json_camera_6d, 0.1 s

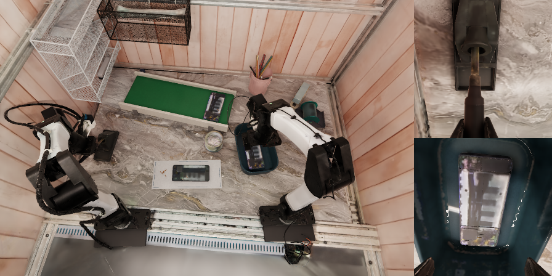R 201 34 935, 0 48 88, 98 -16 8, 90. L -447 48 924, 5 31 95, 99 7 -8, 18. Camera 942, 0 -46 -89
{"right": {"position": [0.201, 0.034, 0.935], "rotation": [-0.179, -0.862, 0.474, 0.984, -0.159, 0.083], "gripper": 0.090}, "left": {"position": [-0.447, 0.048, 0.924], "rotation": [0.091, -0.949, 0.301, 0.995, 0.071, -0.075], "gripper": 0.018}}

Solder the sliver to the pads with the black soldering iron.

{"right": {"position": [0.200, 0.034, 0.935], "rotation": [-0.180, -0.862, 0.475, 0.984, -0.159, 0.083], "gripper": 0.090}, "left": {"position": [-0.446, 0.050, 0.925], "rotation": [0.090, -0.947, 0.310, 0.995, 0.069, -0.078], "gripper": 0.000}}
